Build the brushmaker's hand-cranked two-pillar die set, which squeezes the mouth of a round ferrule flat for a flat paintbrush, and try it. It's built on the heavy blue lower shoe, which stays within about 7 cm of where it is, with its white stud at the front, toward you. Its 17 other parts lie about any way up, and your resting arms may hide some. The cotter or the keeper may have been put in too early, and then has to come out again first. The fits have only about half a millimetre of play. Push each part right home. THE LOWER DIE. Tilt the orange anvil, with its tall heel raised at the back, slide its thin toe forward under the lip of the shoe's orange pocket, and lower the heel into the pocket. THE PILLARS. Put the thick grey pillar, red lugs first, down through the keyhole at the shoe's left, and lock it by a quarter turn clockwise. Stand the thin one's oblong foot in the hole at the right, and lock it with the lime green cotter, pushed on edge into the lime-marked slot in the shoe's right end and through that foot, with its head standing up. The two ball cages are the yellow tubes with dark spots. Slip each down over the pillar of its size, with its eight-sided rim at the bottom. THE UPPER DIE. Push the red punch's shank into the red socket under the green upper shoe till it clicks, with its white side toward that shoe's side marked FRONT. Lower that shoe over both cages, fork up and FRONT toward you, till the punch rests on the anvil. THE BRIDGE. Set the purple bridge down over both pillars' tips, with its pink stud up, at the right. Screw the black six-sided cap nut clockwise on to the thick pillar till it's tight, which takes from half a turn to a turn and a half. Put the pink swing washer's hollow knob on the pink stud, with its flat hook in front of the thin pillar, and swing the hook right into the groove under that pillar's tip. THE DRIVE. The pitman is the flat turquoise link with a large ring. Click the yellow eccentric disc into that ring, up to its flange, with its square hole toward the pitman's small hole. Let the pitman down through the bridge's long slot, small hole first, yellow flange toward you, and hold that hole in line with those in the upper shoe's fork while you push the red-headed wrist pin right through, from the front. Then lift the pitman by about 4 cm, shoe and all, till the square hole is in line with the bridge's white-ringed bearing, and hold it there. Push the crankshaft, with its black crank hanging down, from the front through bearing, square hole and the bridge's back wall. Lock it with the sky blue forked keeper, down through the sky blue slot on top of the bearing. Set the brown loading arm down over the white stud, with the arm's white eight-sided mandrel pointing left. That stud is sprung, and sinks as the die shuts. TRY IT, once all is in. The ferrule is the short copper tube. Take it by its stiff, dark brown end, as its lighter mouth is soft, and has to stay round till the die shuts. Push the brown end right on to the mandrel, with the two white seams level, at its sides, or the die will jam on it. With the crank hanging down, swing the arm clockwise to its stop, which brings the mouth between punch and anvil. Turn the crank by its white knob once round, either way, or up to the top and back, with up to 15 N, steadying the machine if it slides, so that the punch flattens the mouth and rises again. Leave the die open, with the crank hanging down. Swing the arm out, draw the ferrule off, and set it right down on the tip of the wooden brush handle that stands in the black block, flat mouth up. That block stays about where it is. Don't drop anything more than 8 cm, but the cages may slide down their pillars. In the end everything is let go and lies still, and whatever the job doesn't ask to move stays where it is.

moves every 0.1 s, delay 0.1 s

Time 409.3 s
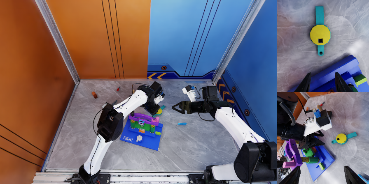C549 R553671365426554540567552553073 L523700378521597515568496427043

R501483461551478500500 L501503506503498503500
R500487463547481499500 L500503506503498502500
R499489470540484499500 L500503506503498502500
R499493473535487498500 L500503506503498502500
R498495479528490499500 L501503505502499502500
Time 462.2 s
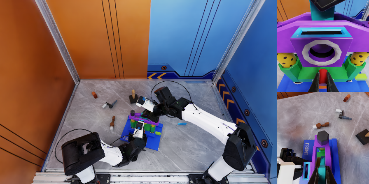C549 R505673355432570520528500596009 L504697349526528593596500473014

L496500501
L495499501500500499490
L494498501
L494496501
L495495501
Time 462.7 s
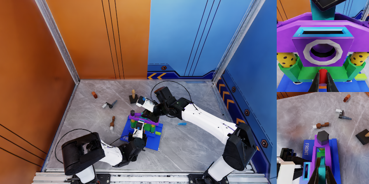C549 R505673355432570520528500596009 L504697349527528592596500472014

L496495501
L497495501500498499490
L498496500
L499497500
L499497500
L499497500
L499497500
L499497500
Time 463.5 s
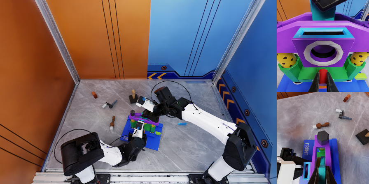C549 R505673355432570520528500596009 L504697349527528592596500472014

L498497500
L498497500
L498497500
L498497500
L499498500
